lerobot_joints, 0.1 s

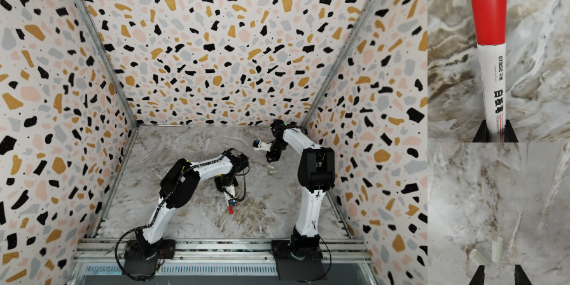R joints 3 123 100 -63 -3 -60, 426 -267 75, 7 5 -100, 89 -45 4, 28. L joints -51 127 98 -66 1 114, 253 -12 41, -6 4 -100, -26 96 6, 15. Camera -133 53 875, 64 -1 -77, 0 -100 1
{"right_j1.pos": 3.5, "right_j2.pos": 122.7, "right_j3.pos": 99.6, "right_j4.pos": -63.1, "right_j5.pos": -2.9, "right_j6.pos": -59.7, "right_grip.pos": 30, "left_j1.pos": -51.0, "left_j2.pos": 127.0, "left_j3.pos": 98.4, "left_j4.pos": -65.7, "left_j5.pos": 0.9, "left_j6.pos": 113.9, "left_grip.pos": 16}

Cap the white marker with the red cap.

{"right_j1.pos": 1.5, "right_j2.pos": 124.9, "right_j3.pos": 100.4, "right_j4.pos": -66.0, "right_j5.pos": -0.5, "right_j6.pos": -59.7, "right_grip.pos": 31, "left_j1.pos": -50.9, "left_j2.pos": 126.0, "left_j3.pos": 94.9, "left_j4.pos": -64.1, "left_j5.pos": -2.8, "left_j6.pos": 118.1, "left_grip.pos": 0}
